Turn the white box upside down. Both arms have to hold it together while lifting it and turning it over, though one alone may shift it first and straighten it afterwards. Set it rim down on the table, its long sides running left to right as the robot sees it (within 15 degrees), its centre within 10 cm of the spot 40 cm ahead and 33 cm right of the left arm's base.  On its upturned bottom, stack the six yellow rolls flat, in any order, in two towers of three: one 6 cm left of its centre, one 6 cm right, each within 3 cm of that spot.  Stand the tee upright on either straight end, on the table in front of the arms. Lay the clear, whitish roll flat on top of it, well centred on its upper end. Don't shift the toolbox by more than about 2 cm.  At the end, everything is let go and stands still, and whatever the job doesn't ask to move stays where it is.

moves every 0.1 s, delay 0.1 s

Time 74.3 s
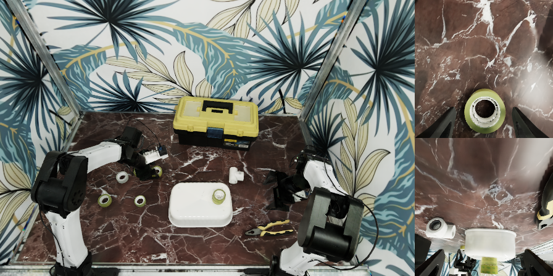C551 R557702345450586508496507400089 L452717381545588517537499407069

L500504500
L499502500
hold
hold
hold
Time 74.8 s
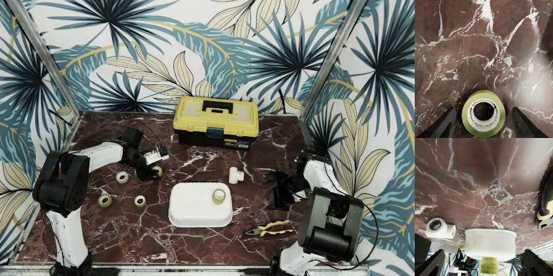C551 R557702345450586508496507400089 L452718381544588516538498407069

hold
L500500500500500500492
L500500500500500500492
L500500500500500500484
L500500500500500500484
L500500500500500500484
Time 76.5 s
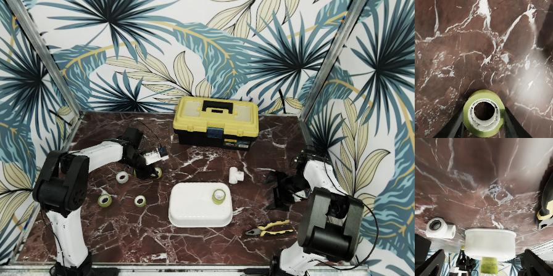C551 R557702345450586508496507400089 L451718380543589514538496408046

L541430477500500502490
L554425473502501501490
L562434467502501501490
L563445463501500501490
L563454461501499500490
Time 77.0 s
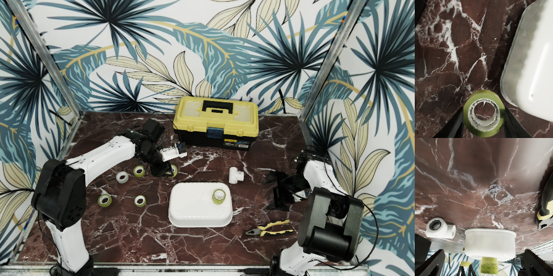C551 R557702345450586508496507400089 L473697369541591510532496405046

L564455462502499499490
L566457465503499497490
L569462468504499496490
L563481471503499497490
L556499474501500499490
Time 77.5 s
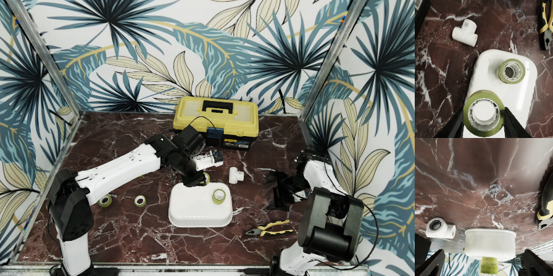C551 R557702345450586508496507400089 L504683352545589510525499403046

L533517484
L518523494501498500490
L507518503502498499490
L504514507502498498490
L504505509503498497490
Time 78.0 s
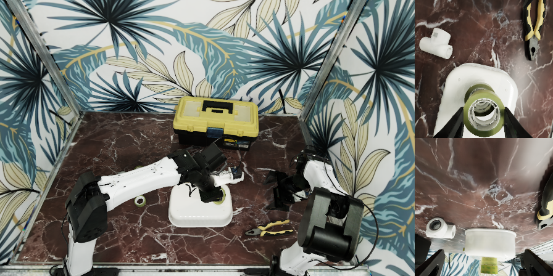C551 R557702345450586508496507400089 L515691343543590507522497403046

L503500508503498497490
L502498507502498498490
L501498506
L500497505
L500497505
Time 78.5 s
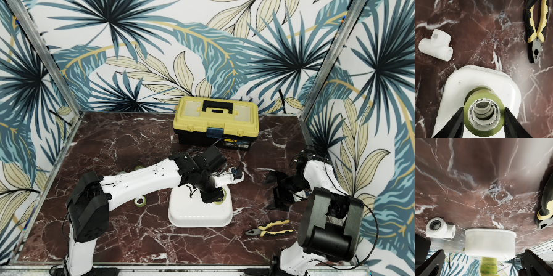C551 R557702345450586508496507400089 L516693344544589509523498403046

L500498505
L501498503
L501498503
L500498502
L500498502
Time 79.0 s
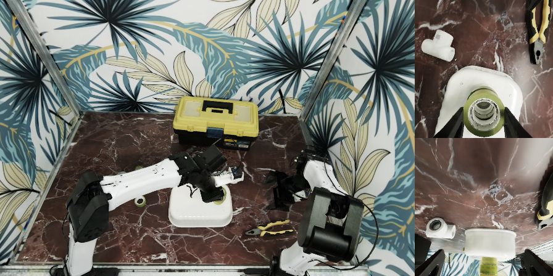C551 R557702345450586508496507400089 L516692345544589510524499403046

L500498501
hold
L501498500
L501498500
L501498500
L501498500
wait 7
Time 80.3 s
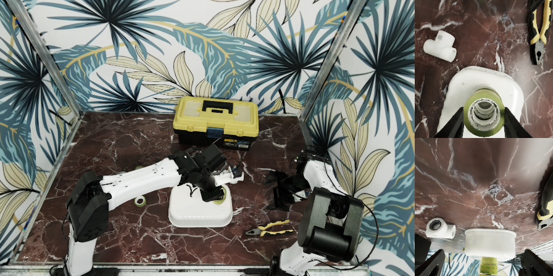C551 R557702345450586508496507400089 L516692345545589510524499403046

hold
hold
L491490496497495504530
L482480493493490509530
L473470487490471513520
L466469481488454517500
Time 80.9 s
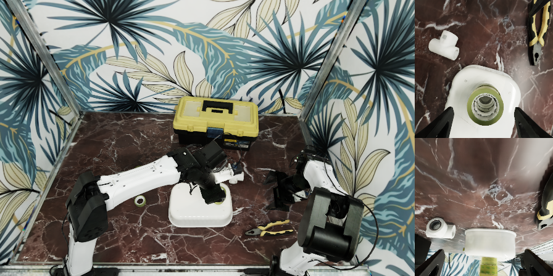C551 R557702345450586508496507400089 L515686346543590511530498405075

L463477470490440517500
L463481463493433515500
L467495464498431508500
L470502469504430502500
L476522474510433496500
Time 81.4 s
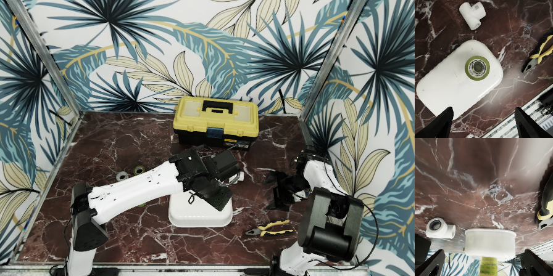C551 R557702345450586508496507400089 L510675335524594523577496437075

L481534477515437490500
L485555481516450489500
L492567486516462488500
L492569494511479493500
L493565498507492497500
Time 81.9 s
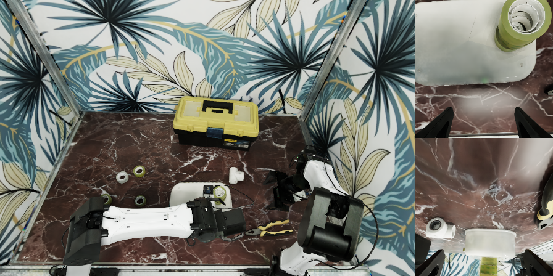C551 R557702345450586508496507400089 L503698319503590543600498498075

L493546510505499501500
L490532518504501505500
L489514526504502505500
L484507531503503505500
L478507534503504507500
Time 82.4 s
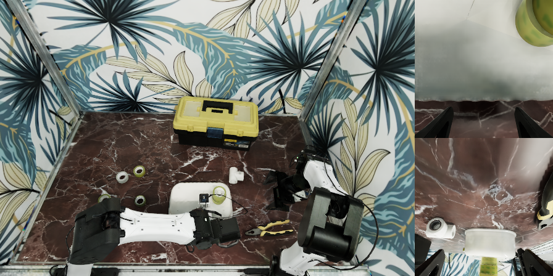C551 R557702345450586508496507400089 L502712323504589545600495502075

L475506534503505507500
L474503536502503506500
L473500536502502505500
L474497534502501504500
L474496532501501503500
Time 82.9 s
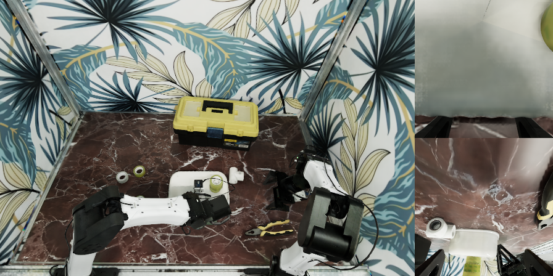C551 R557702345450586508496507400089 L496715337500589546600499502075

L479495526501502503500
L482495521501503502500
L487495511501504502500
L490496503501503502500
L492496499501503502500
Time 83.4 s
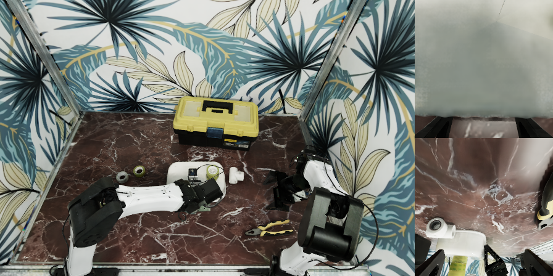C551 R557702345450586508496507400089 L491715347500589546600499502075

L492496498501502502500
L491496498
L491496497
L493496498
L495497500
